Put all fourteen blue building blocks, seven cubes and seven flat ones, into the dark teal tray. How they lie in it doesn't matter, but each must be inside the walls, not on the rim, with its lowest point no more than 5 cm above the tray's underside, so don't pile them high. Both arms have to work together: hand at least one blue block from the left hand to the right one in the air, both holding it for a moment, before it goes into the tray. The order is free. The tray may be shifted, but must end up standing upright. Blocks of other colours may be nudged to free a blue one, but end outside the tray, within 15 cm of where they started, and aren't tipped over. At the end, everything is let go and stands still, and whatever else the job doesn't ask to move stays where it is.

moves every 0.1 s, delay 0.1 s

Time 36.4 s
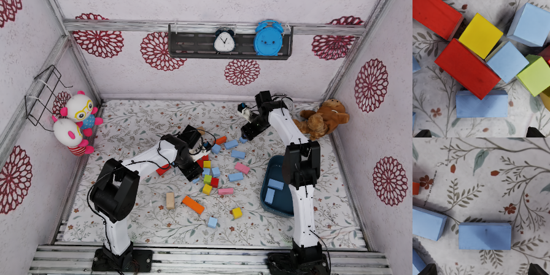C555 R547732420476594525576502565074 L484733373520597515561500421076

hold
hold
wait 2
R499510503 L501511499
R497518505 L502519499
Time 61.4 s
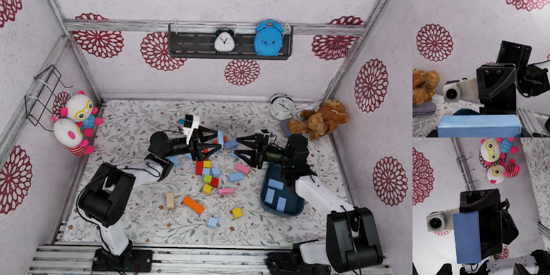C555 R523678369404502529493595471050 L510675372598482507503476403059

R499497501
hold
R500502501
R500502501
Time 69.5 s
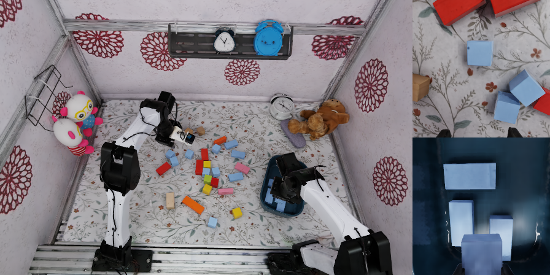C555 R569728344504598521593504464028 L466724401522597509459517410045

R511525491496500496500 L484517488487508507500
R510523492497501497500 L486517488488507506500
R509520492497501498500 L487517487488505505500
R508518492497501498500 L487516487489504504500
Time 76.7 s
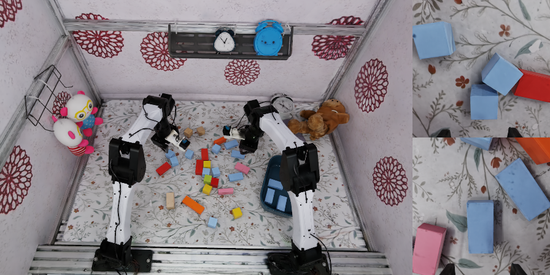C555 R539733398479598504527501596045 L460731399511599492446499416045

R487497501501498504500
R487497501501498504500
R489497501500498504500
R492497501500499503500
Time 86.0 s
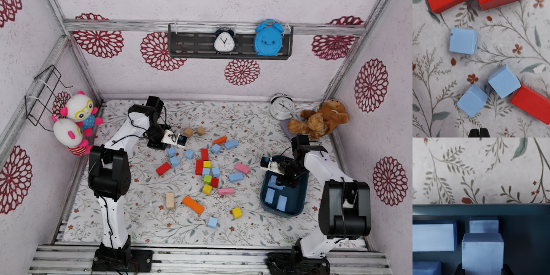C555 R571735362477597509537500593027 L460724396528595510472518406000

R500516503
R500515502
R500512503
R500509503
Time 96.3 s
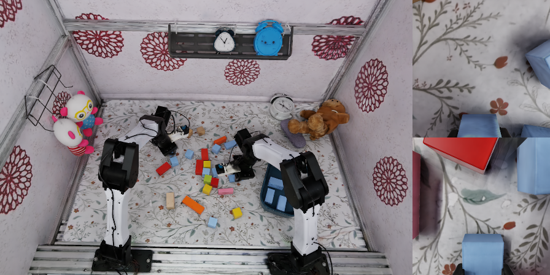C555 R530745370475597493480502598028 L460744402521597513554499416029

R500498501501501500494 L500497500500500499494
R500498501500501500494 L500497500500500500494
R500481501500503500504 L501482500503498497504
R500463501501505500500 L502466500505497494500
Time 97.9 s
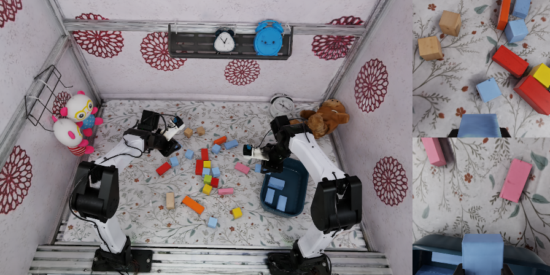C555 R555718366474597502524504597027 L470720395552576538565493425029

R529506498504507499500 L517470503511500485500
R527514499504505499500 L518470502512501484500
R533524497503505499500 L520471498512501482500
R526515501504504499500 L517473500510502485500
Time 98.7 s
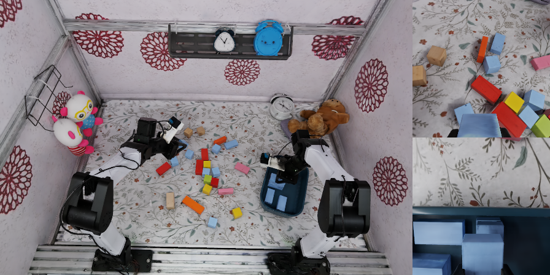C555 R570731361474597504535505593027 L476713391568557545564483425029

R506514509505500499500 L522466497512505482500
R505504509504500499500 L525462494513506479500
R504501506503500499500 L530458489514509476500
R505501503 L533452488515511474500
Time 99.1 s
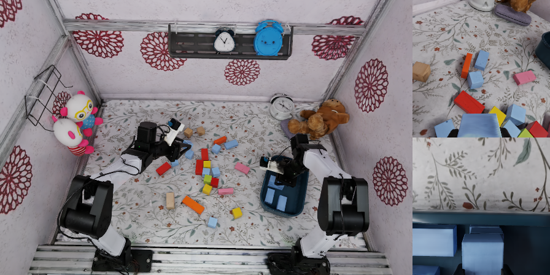C555 R570736363475596507534502594027 L482709389577544545559476423029

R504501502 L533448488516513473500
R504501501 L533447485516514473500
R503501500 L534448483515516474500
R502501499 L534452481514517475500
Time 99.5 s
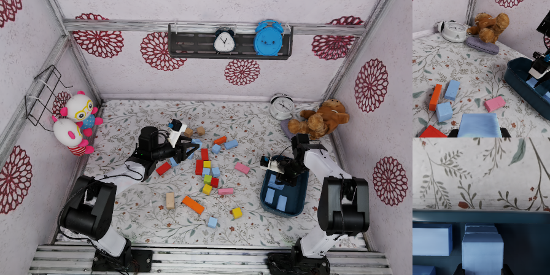C555 R571736363475596508534501594027 L491699384590521539544470415029

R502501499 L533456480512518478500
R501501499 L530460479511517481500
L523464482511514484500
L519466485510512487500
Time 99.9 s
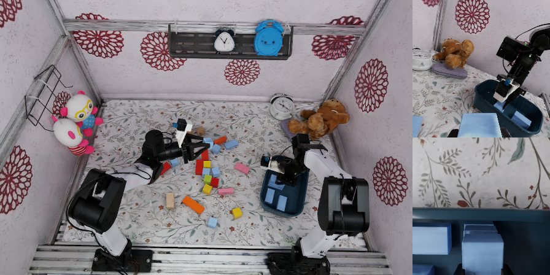C555 R571736363475596508534501594027 L501690378597500525524468408029

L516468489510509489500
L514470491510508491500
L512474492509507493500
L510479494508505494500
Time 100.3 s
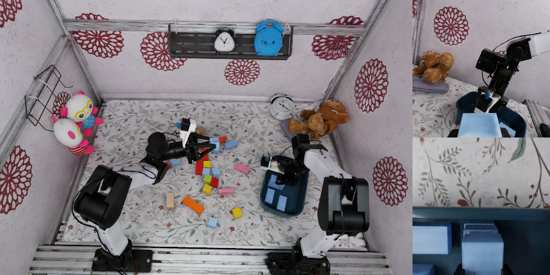C555 R572736363475597508535501594027 L506684374598491515512470405029

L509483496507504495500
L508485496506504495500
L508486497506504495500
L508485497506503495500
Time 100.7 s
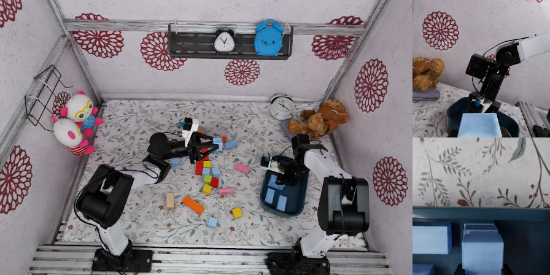C555 R572736363475597508535501594027 L509681372599488510506471404029

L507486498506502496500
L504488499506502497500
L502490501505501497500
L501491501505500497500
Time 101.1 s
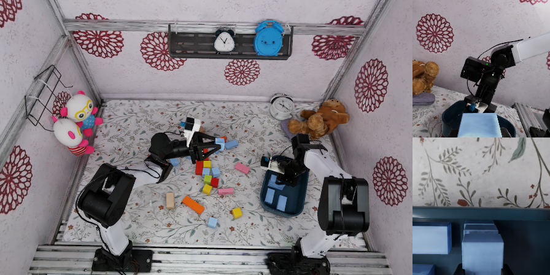C555 R572736363475597508535501594027 L510679371599486507503472404029

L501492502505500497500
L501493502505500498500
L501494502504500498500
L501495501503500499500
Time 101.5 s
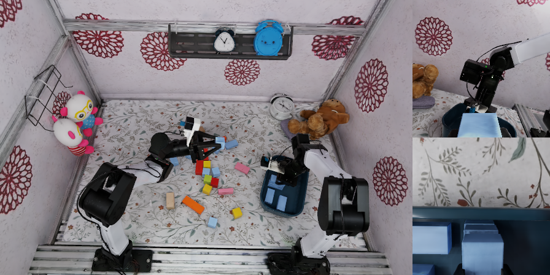C555 R572736363475597508535501594027 L510678371599484507502474403029

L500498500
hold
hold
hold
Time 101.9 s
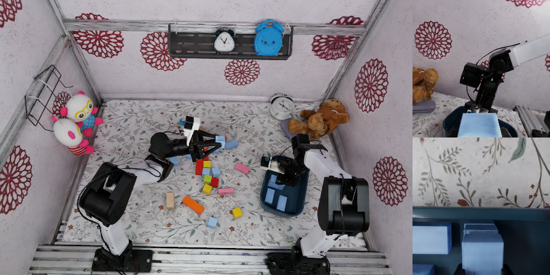C555 R572736363475597508535501594027 L510677371598483506502476403029

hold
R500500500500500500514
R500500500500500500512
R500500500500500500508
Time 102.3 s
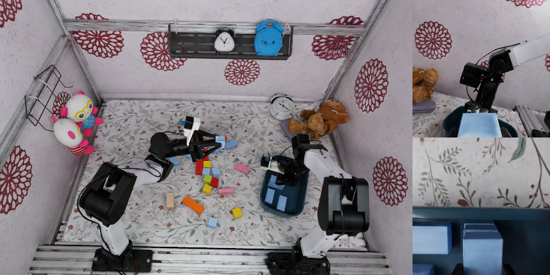C555 R572736363475597508535501594035 L510677371598483506502476403029

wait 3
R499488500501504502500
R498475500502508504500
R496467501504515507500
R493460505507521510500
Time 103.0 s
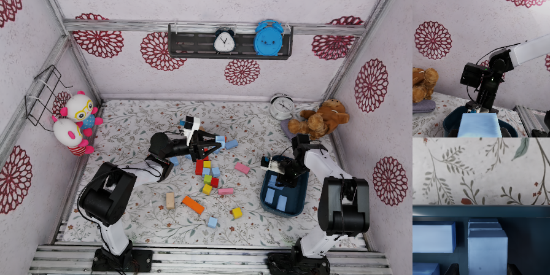C555 R571735362475597507538503593039 L510677371598483506502476403029

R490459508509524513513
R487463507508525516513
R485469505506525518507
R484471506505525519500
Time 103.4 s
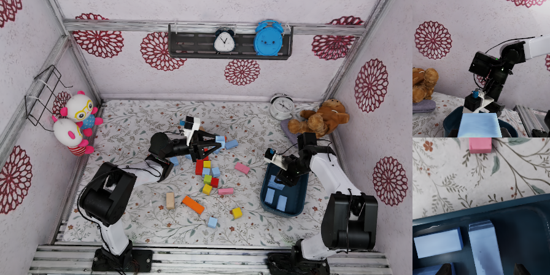C555 R569725362469593519556502583051 L511677371598483506502476403029

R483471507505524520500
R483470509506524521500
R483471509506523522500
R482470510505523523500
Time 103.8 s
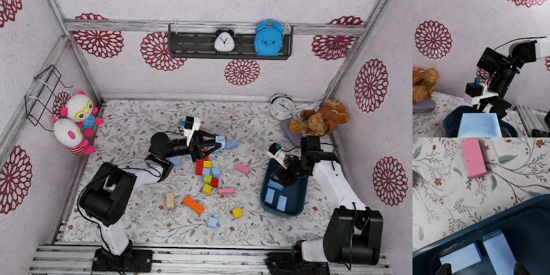C555 R564719361459586530575513565051 L511677371598483506502476403029

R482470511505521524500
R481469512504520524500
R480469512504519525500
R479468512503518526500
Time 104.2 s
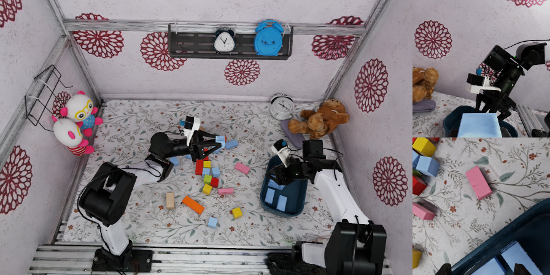C555 R561715362451578538582527550051 L511677371598483506502476403029

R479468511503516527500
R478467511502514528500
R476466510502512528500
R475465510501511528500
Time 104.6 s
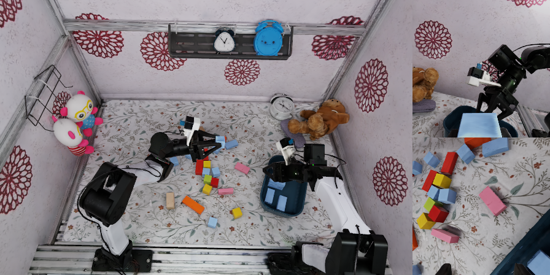C555 R556711363442568546582547533051 L511677371598483506502476403029

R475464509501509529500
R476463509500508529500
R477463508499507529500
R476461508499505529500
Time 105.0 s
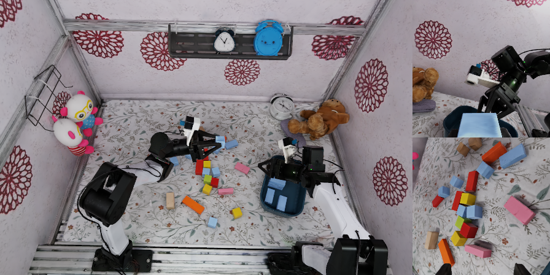C555 R551707364433555550570569519051 L511677371598483506502476403029

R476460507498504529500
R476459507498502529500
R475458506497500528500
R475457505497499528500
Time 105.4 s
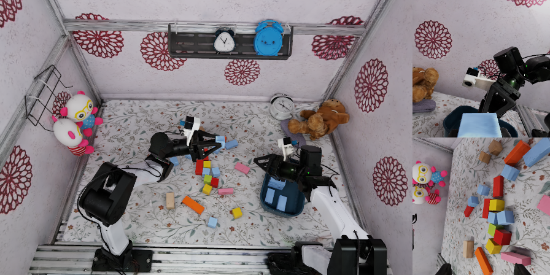C555 R545702365424541550550586507051 L511677371598483506502476403029

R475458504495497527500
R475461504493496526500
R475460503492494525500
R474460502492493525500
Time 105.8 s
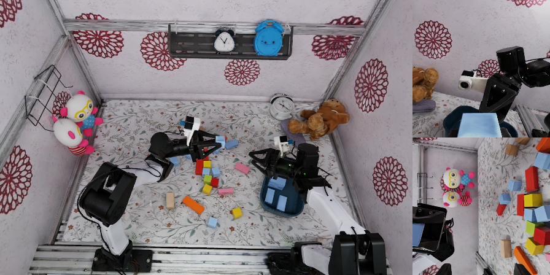C555 R538695367415526546527596496051 L511677371598483506502476403029

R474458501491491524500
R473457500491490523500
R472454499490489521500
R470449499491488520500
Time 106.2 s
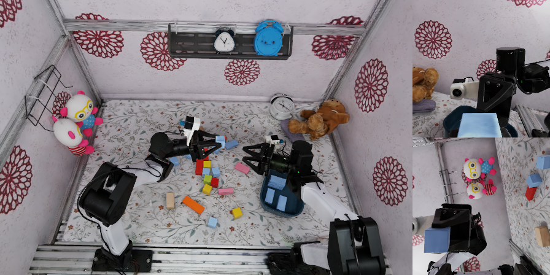C555 R530691368408514537506597478051 L511677371598483506502476403029

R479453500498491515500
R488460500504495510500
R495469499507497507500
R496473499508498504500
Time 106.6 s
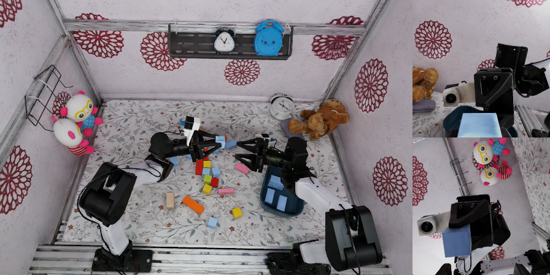C555 R525685368405506530495594467051 L511677371598483506502476403029

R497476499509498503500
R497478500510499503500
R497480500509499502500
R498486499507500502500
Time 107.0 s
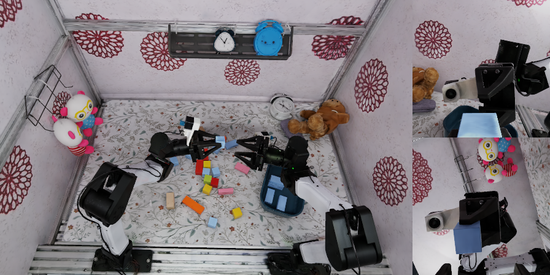C555 R524681368404502529493595470051 L511678371598483506502476403029

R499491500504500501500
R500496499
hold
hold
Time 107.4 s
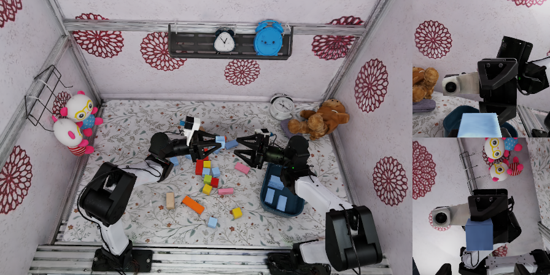C555 R524679368404500528492596473051 L511678371598483506502476403029

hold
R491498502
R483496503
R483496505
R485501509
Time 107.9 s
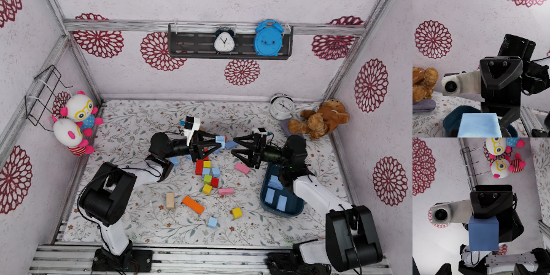C555 R519675367403499525493597476051 L511678371598483506502476403029

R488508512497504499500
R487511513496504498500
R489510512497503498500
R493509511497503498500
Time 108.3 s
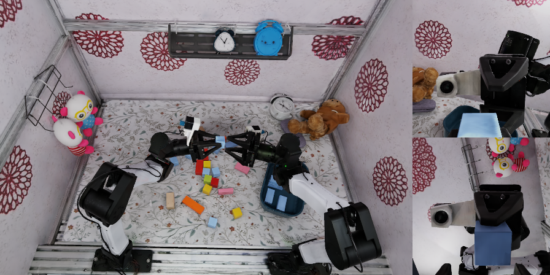C555 R515675368403499526492597476051 L511678371598483506502476403029

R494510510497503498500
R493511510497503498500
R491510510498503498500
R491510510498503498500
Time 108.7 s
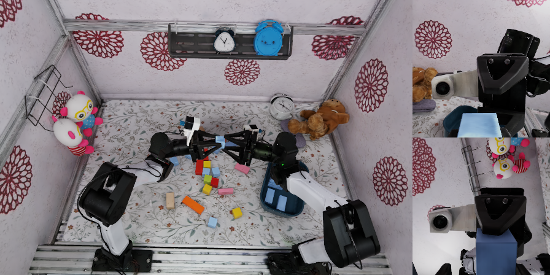C555 R513675369404499527492597476051 L511678371598483506502476403029

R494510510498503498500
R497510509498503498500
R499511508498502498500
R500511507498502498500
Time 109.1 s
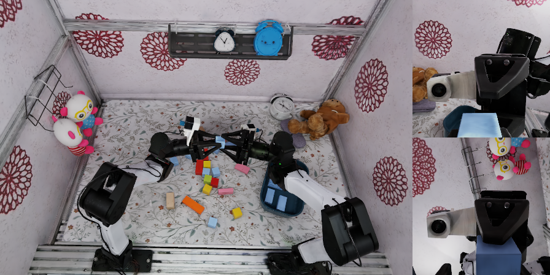C555 R511675370404499527492597476051 L511678371598483506502476403029

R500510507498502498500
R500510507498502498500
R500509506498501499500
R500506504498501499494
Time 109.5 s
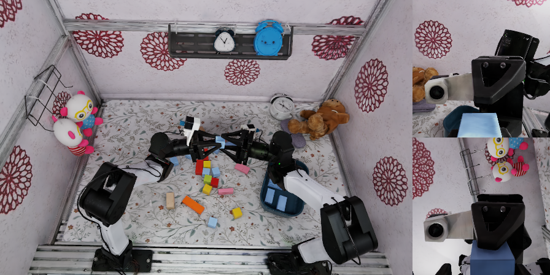C555 R511677371404501528493596475051 L511678371598483506502476403029

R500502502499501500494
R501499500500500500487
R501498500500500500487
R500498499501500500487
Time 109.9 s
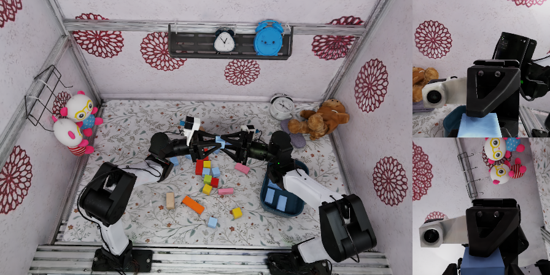C555 R511678371404501529493596474039 L511678371598483506502476403029

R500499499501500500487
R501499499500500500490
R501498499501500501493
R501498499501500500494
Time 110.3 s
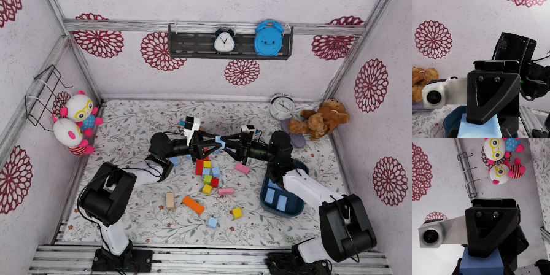C555 R511678371404502529494596474029 L511677371598483506502476403029

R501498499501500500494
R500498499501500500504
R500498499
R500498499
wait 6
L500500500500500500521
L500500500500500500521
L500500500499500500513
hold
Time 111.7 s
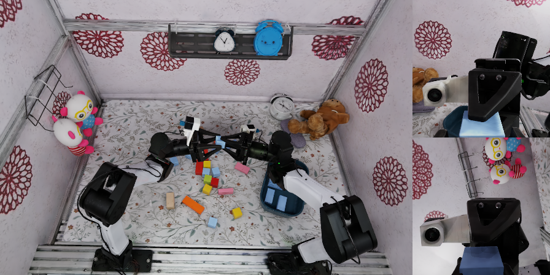C555 R511677371404501529494597475029 L511677371598483506502476403049

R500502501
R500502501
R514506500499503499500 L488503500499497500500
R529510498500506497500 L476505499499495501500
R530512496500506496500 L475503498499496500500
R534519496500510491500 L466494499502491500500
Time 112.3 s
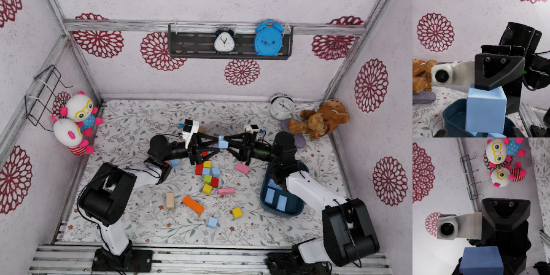C555 R516677371406501533493597477029 L508683371599486509505471404049

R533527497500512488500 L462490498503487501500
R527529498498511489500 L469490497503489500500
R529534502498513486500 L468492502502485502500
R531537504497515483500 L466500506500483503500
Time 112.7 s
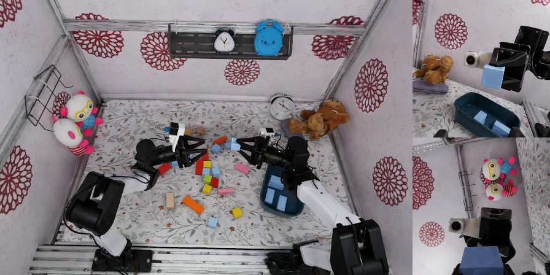C555 R525679370411508544500598482029 L497683371597488520515470406049

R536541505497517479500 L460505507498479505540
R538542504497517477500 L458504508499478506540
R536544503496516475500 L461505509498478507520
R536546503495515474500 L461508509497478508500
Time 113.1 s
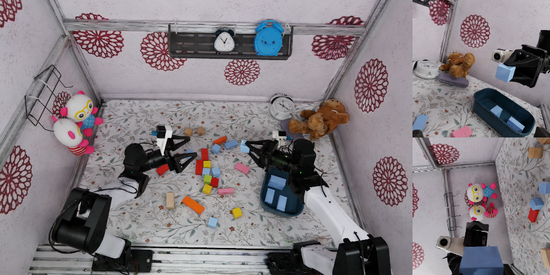C555 R535685371421521557513598483029 L486685372593494537533468411089

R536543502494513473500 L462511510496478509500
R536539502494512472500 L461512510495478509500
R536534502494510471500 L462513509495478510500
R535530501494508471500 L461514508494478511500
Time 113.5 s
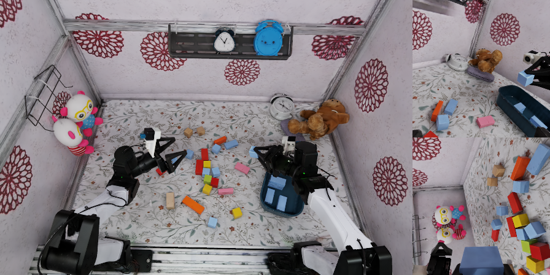C555 R544695372437542566535591476029 L475687374584502555553467422089

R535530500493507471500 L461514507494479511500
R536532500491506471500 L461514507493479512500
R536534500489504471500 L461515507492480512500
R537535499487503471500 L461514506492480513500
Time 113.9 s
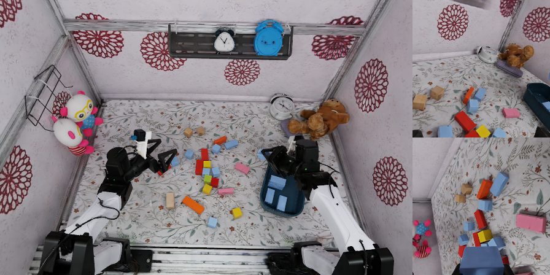C555 R554701373457560567559575470029 L462692376568517571572468438089

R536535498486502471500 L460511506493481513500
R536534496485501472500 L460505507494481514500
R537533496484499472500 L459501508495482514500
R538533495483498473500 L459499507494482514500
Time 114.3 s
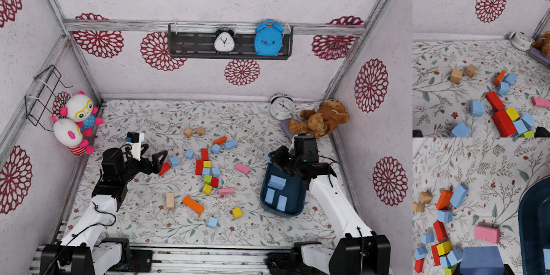C555 R562708374474575561574556463029 L452698377553531579584471454089

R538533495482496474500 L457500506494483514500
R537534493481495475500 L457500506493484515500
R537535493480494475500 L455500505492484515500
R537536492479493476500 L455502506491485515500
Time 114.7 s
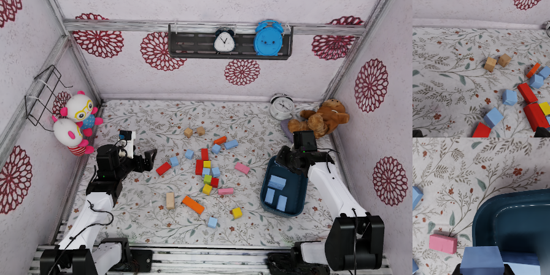C555 R574716375494588548587528460029 L439701379533546583594480474089

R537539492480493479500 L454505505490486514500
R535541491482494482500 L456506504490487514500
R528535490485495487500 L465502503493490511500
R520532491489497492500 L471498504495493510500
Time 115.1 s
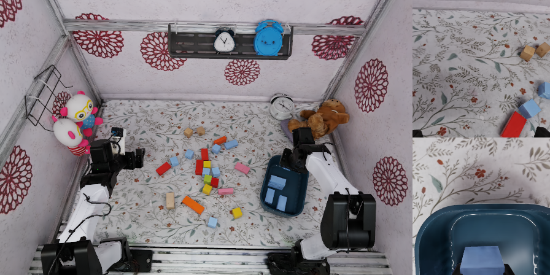C555 R583726375507594534593506464029 L427706381516559579599489488089

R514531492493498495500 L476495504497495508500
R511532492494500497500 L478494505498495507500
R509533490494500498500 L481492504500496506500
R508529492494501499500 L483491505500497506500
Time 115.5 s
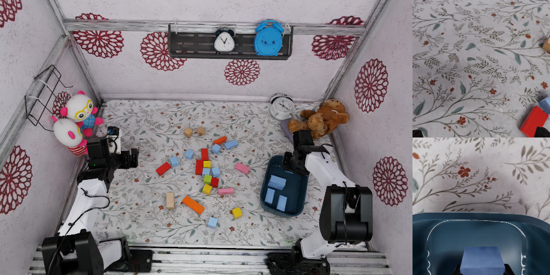C555 R585731375510594532594502466029 L422708381510564576600493493089

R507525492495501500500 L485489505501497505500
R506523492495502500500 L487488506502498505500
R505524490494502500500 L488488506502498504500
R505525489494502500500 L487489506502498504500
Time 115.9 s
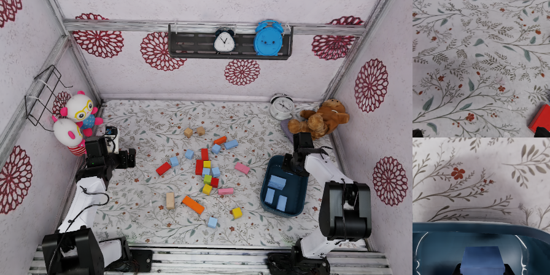C555 R587735376510594533594502466029 L419709381506566575600496495089

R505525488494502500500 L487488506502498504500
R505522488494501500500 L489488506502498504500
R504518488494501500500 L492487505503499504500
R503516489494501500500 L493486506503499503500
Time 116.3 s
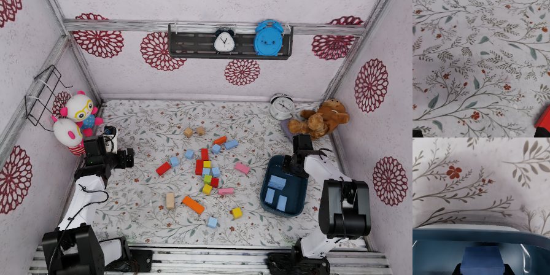C555 R587737376510594533594502466029 L417710381505567574600497496089

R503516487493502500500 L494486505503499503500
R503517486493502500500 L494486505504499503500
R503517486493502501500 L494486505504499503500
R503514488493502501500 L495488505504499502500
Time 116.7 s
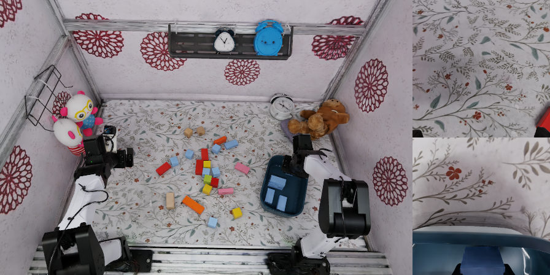C555 R587739375510594532594501466029 L416709381504567574600498497089

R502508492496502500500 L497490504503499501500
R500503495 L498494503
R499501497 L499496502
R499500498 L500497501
